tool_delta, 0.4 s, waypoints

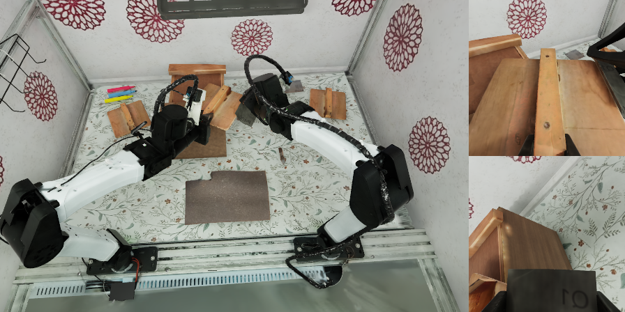R 50 631 594, -23 56 80, 69 67 -27, 64. L -91 611 520, 42 35 84, 89 -1 -45, 19. Camera 861, -2 85 53, 100 2 0

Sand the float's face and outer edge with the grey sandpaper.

R512485500505505501494 L475517501492489504481
